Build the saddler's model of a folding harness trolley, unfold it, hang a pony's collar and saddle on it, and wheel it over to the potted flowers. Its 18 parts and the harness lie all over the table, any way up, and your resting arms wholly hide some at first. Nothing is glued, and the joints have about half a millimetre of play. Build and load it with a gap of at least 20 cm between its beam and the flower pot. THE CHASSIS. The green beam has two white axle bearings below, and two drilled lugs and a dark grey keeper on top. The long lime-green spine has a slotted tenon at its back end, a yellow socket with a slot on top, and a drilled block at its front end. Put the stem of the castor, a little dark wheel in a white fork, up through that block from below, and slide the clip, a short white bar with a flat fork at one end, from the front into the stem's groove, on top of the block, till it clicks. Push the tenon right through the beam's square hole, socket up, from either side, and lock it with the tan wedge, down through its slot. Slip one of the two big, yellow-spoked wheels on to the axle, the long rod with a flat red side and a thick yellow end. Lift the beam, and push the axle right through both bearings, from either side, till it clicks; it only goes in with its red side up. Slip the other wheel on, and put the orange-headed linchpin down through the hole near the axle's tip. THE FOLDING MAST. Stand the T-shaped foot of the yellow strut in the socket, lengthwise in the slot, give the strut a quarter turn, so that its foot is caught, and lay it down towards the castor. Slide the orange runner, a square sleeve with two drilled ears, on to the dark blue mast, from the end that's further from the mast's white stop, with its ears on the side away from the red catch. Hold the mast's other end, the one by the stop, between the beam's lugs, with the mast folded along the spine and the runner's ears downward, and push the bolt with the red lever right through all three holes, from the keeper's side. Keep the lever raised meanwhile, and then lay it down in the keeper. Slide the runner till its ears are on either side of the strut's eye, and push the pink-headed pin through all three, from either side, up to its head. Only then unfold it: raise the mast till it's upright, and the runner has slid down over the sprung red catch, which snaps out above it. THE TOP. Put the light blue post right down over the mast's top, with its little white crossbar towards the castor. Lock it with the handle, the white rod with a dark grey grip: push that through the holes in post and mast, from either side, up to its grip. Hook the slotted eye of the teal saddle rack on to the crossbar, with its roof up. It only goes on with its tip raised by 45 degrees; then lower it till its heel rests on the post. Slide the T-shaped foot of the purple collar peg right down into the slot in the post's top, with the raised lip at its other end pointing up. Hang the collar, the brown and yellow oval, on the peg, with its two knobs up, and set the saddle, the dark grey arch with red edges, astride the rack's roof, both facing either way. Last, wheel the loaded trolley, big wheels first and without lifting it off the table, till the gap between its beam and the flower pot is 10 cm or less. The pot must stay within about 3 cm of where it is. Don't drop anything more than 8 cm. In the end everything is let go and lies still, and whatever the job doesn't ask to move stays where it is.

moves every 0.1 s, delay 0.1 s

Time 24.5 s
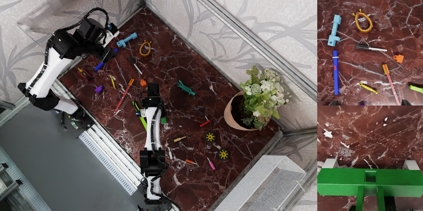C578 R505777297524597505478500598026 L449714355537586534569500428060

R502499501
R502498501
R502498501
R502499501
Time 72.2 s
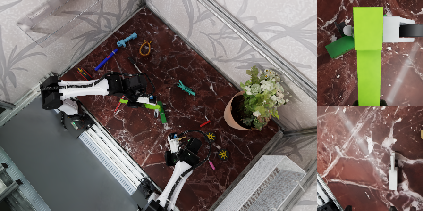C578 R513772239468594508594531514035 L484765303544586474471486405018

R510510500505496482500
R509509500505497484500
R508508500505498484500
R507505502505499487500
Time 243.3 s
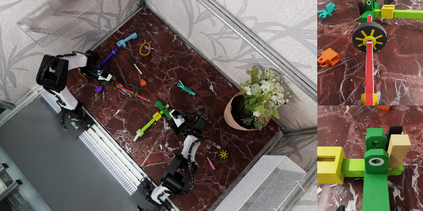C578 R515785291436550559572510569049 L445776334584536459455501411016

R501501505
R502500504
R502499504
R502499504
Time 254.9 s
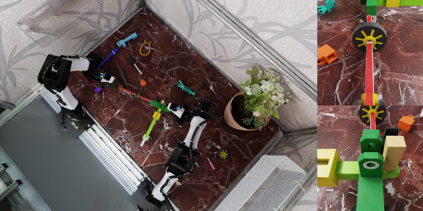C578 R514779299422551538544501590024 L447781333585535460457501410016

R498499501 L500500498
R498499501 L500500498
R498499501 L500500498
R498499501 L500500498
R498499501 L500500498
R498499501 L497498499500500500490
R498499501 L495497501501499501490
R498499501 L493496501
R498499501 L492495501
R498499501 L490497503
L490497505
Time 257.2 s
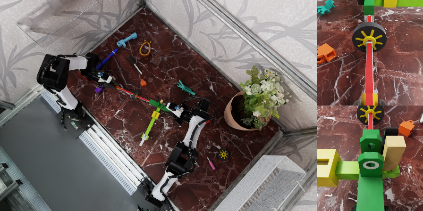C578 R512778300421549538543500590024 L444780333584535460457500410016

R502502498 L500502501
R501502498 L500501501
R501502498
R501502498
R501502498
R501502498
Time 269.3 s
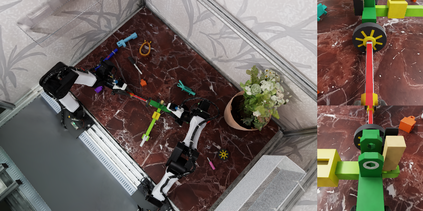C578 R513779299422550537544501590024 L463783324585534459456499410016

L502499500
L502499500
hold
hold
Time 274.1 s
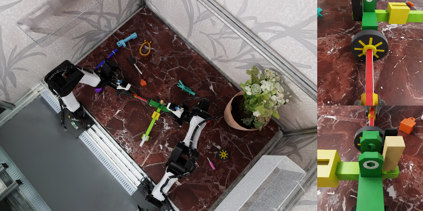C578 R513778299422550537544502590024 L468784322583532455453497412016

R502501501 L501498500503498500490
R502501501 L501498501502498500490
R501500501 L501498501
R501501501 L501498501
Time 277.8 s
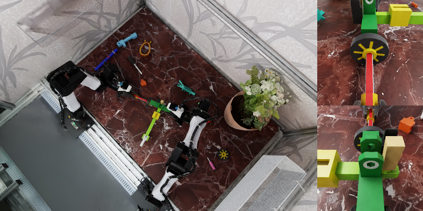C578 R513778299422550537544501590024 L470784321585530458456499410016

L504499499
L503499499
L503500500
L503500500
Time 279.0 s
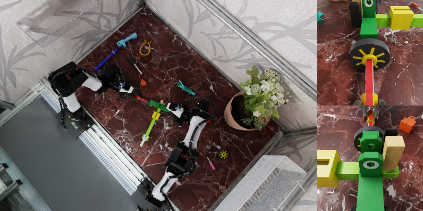C578 R513779299422551537544501590024 L472784319585531458456500410016

L500500501
L500501500
L503501498
L506500497
L508500495
L509500495
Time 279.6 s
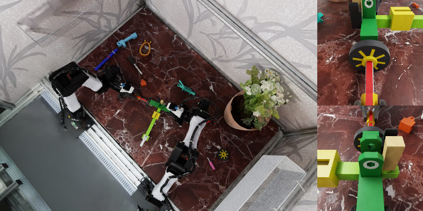C578 R513779299422550537544500590024 L473784319585531458456500410016

L506500497
L506501497
L506501496
L505501497
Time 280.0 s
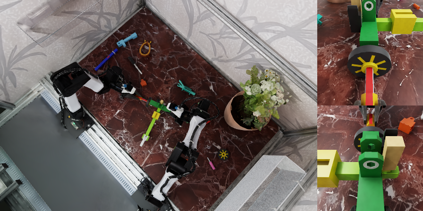C578 R513778299422550537544501590024 L476783318585530458456500410016

L506501496
L507501496
L506501496
L504501498
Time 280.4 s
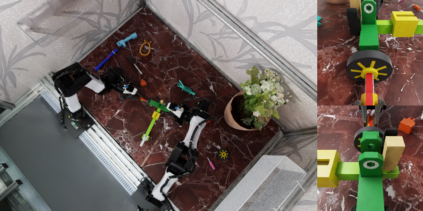C578 R513778299422550537544501590024 L478783317585530458456500410016

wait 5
L500501500
L502500499
L505500498
L507500497
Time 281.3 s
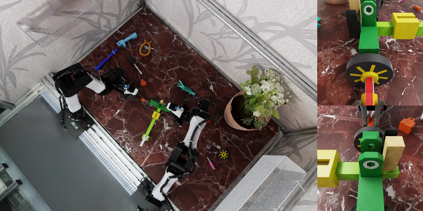C578 R513778299422550537544501590024 L479783316585530458456500410016

L508500496
L505501497
L504501498
L504501498
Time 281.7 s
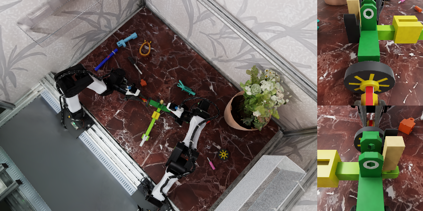C578 R513778299422550537544501590024 L481783315585530458456500410016

L505501498500500500490
L506501498
L504501498
L502501499
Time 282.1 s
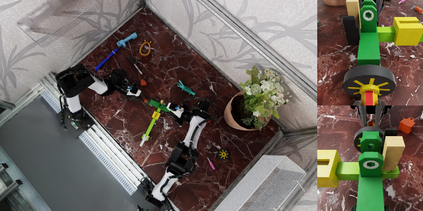C578 R513778299422550538544501590024 L482783315585530458456500410016

hold
hold
hold
hold
L500501500
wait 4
R500501500500500499521
R500501500500500499521
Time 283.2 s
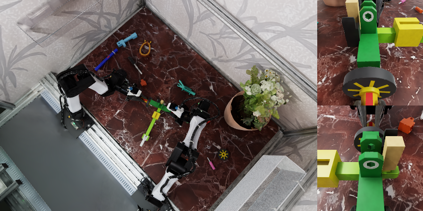C578 R513778299422550538544501590024 L483783315585530458456501410016

R500501500500500499519
R502507498498500496500 L501496504
R503510497497500495500 L501496505501499498490
R503510497497500495500 L501495505501499498490
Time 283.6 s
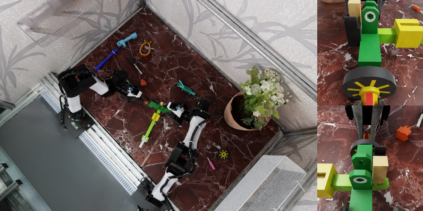C578 R512776300420546539544500590043 L483784313584531456454498411016

R503510497497499495500 L501495504
R503509497498499496500 L502496503
R506506496498500497500 L502496503
R509503495 L502496503
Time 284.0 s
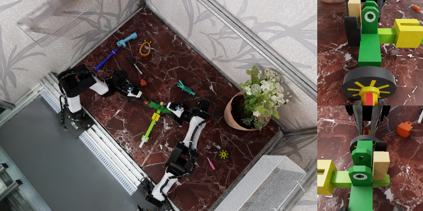C578 R512777300422548539544500590043 L483784313584531456454498411016

R510500495 L502496502
R510497494 L502496502
R512496495 L502496502
R513495495 L502496501
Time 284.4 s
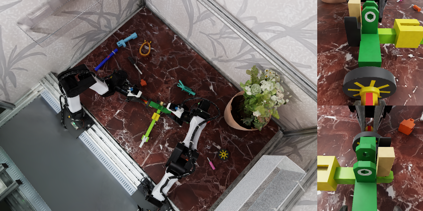C578 R513777299422550538544500590043 L483784313584531457455498411016

R513495495 L501497501
R512496495 L501497501
R512497495 L501497501
R512498494 L501497500
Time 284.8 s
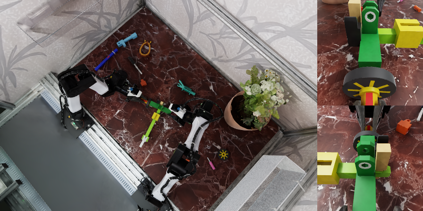C578 R516775298422550538544499590043 L483784314585531457455499411016

R515490489496501498500 L501498500
R518483484494502495500 L501498500
R519475477493504490500 L502495502502503500490
R519467470493506485500 L504492504502506501490
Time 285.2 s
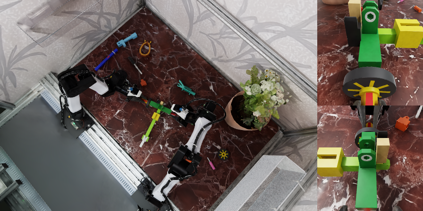C578 R519773296424554538545500590043 L483784314585531457455499411016

R516469472494505486500 L504491504502507501490
R514477470491507486500 L507492504502514502490
R514489469488509486500 L508497502500520504490
R510502471487510487500 L508503500498522504490
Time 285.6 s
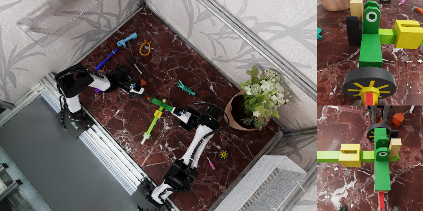C578 R523761288436566540548494588043 L488779318583531454450506414016

R510505479490510487500 L503512496495522505490
R511505490490510491500 L491526487491518508490
R512504496489511495500 L484530481488515509490
R512503498486514498500 L482527480488511508490
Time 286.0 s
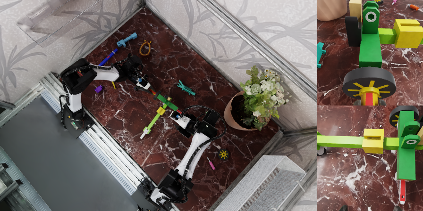C578 R524760281448577537555497584043 L495778323576532444438512423016

R511499498484517498500 L484521482489509506490
R511498496482519499500 L487516485490507504490
R510500494480520499500 L488512485490506504490
R511501492480522499500 L489510483490506505490
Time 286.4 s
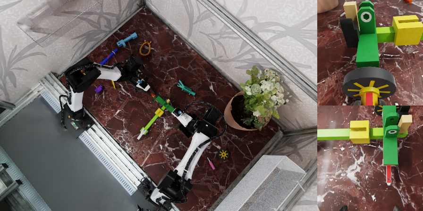C578 R527759281456583534567505574043 L493783322573534441435510425016

R512504491479522499500 L490508482490506505490
R513506490480523499500 L490507482491506505490
R514507491480523499500 L490507483491506506490
R514510490480524499500 L489507484491506506490
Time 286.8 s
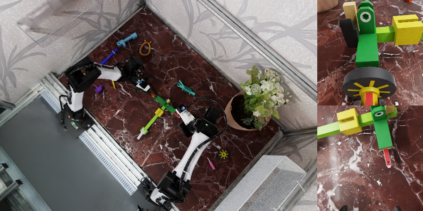C578 R530758279464589528581515557043 L493783322573534441434510425016

R515511491480524498500 L489507484491505507490
R515514491481524498540 L489508484491505507490
R516515491481524497540 L489508484491505507490
R516516490482524497522 L490506485491504507490
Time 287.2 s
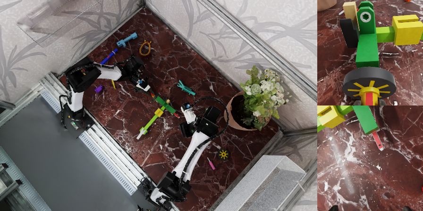C578 R534758276473594521592519535072 L493783322572535440434509426016

R517515491482525496500 L492505486492504506490
R516515492484524495500 L493503489494503506490
R515514493485521495500 L496502493496502504490
R513514494487518496500 L497502497498500504490
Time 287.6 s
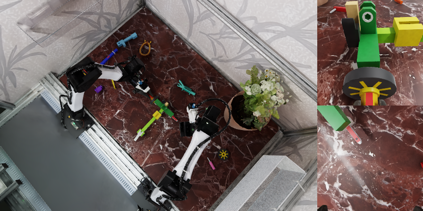C578 R538760273481597513598518510083 L491784319568535435431502428016

R513513495489516496500 L498502499499500503490
R513514495490515496500
R512513495490515496500
R511513496491513497500
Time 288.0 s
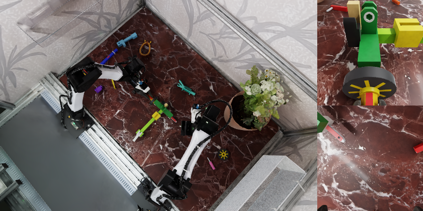C578 R541761271487599508599513493083 L491784318567535434430499428016

R508512498493509498500
R506511500494505499500
R505510501496503500500
R504510502496501500500
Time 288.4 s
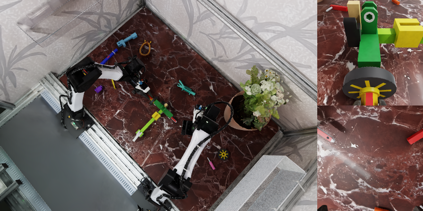C578 R542762270490599504598510484083 L491784318567535434430498428016

R504509502497500501500 L501501501
R504509502497500501500
R503508501
R502505500 L501501501
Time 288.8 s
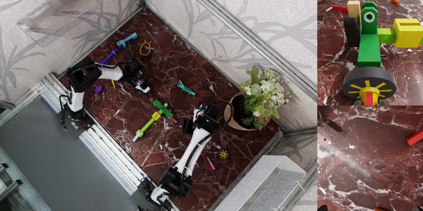C578 R543763271490599503598510483083 L491784318567535434430498428016

L501501501
L500501501
L500501502
L500502502
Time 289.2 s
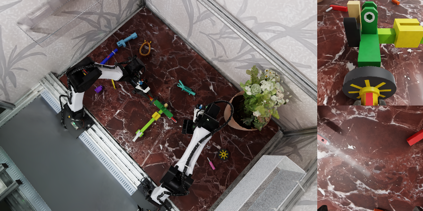C578 R543764271490599502598510483083 L491784318567535434430499429016

L500501501
R505503496497507497500 L500501501501499501490
R509505493494514494500
R513507491492520492500 L501501501501499502490
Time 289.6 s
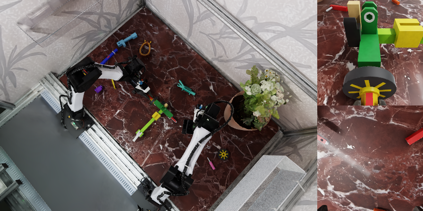C578 R543764270491600501598509481083 L491784318567535434430498429016

R515509489491523490500 L501501501502499503490
R516510489491525489500 L500501501502499503490
R516510488491525488500 L500501500501499503490
R516510488492525488500 L500501500502500503490
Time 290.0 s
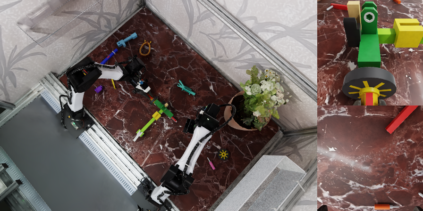C578 R547766268499600494592499461083 L491784318566536435430498428016

R516511488492525487500 L500501499502500503490
R517512488493526486500 L500501500502500503490
R517513488493526486500 L499501500502499502490
R517513488494525485500 L499501500502500502490
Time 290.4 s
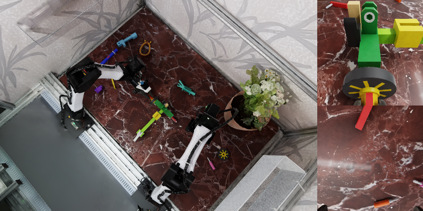C578 R552767265508599486580485441083 L491784318566538435430497428016

R517513488495525484500
R518513488495525483500 L499501500501500502490
R518512488496524482500
R520512488497524481500 L499501500500499503490
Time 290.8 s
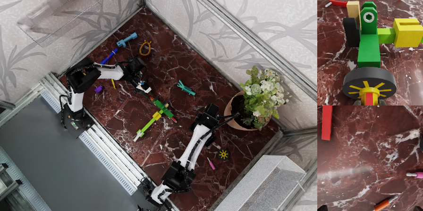C578 R556770262517596478561472426083 L491784318565540435430498428016

R520512486497524481500 L499501500500499503490
R520511487498524480500 L499501500500499503490
R520511487498524480500 L499501500500499503490
R520511487499523479500 L499501500500500503490
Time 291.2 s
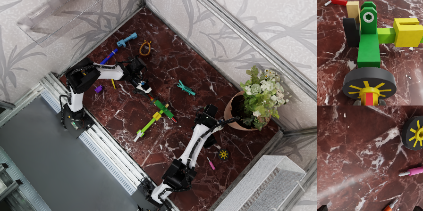C578 R560773259526592471539463416083 L491784318565541436430497428016

R520510487499523478500 L499501501500500503490
R520510487500522477500 L500501501
R520509487500522477500 L500501501501500502490
R520509487501521476500
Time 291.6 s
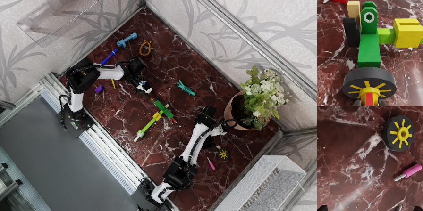C578 R565776256535587464514458410083 L491784318564543436431495428016

R521508487502521475500 L500501501501500502490
R520508486502521475500
R521507486503520474500 L500501501501499502490
R520507486503519474500
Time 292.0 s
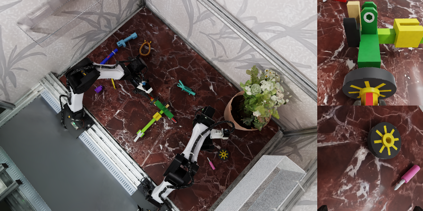C578 R569779254544580458488459409083 L491784318563544436430495428016

R520507485503519474500 L500501500501499503490
R520506486504518473500 L500500501501499503490
R519506486505518472500 L500500501501499503490
R518504486505517472500
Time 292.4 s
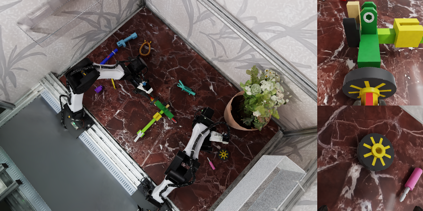C578 R573782251552572453465468412083 L492783318562545436430495428016

R518503487506516472500 L500501500500500503490
R517502488506515472500 L500500500
R514502488506514472500
R512501490505511475500
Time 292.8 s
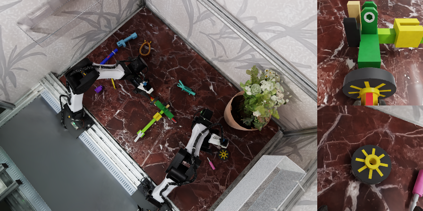C578 R576784249560562449447484417083 L492783318561547436431493428016

R510500490504509478500
R507498492502506483500 L500501500501500500521
R506497494501504488500 L500501500501500500521
R504497494499502492500 L501500500501500499518
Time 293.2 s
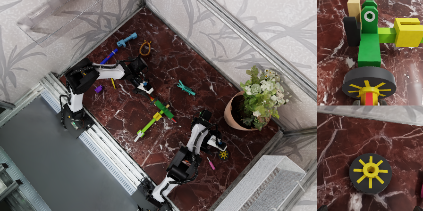C578 R579784248564555447438498422083 L491784318561548437431492428027

R503498494498501494500 L502498499
R502498494497500495500 L502497499499501497500
R502499494497500496500 L502497499499501497500
R501499495497500497500 L501497499499501497500
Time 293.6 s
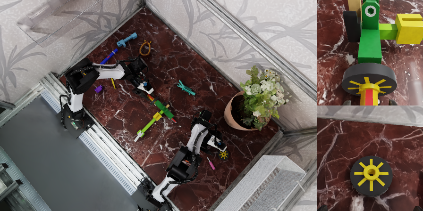C578 R579784247566553447437500422083 L491784318561549438432492427036

R501498497498500498500 L501497498
R501499498 L499496501
L496495504499500499500
L494495505
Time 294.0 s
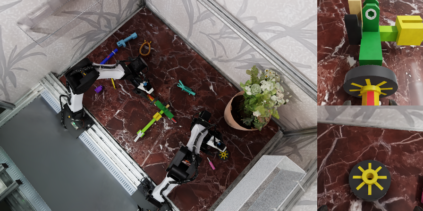C578 R579783247567550446437501422083 L491784318561548437431494428036

L493494506
L492493507
L493491506
L493489507
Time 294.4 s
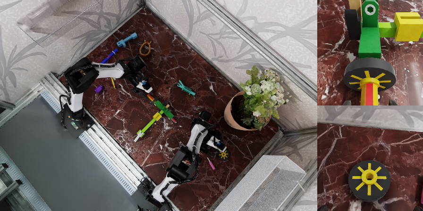C578 R579784247567550446437501422083 L490784319561548437431493428036

L494487507
L495486507
L495486507
L495484505502501501500
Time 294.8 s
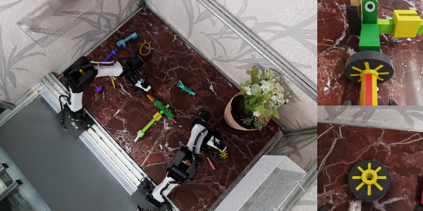C578 R579784247567550446437501422083 L488783321561549437431493428036

L495482504504501504500
L495479504507501508505
L494481506510500511505
L493487505509500512500
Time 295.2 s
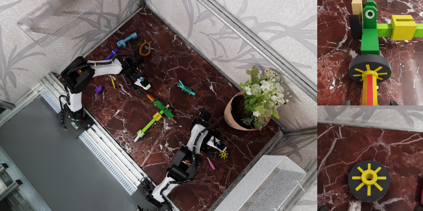C578 R579784246567550446437501422083 L487778323559552438431494428039

L492492503510500514500
L492495501510501516500
L492494500511501515500
L493493502513500516500
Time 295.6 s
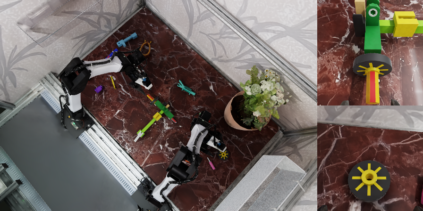C578 R579784246567550446437501422083 L487776324553562443431493428040

L492493502514500517500
L493496502513500516500
L493499501511499515500
L492501502508498512500
